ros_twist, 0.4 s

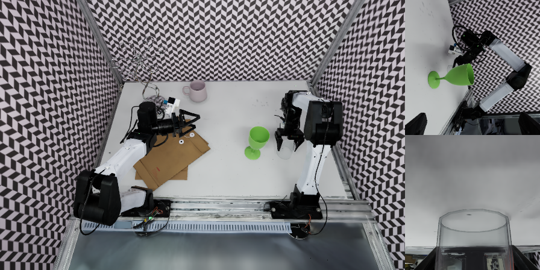R 270 -315 39, -54 2 -84, -4 -100 0, 68. L 274 103 240, 29 -94 -16, -21 -23 95, 93. Camera -197 48 895, 53 3 -85, 2 -100 -2

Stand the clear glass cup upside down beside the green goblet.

right_twist: {linear: {x: 0.003, y: 0.000, z: -0.003}, angular: {x: -0.01, y: -0.01, z: 0.00}}
right_gripper: {position: 0.055}
left_twist: {linear: {x: 0.000, y: 0.000, z: 0.000}, angular: {x: 0.00, y: 0.00, z: 0.00}}
left_gripper: {position: 0.094}
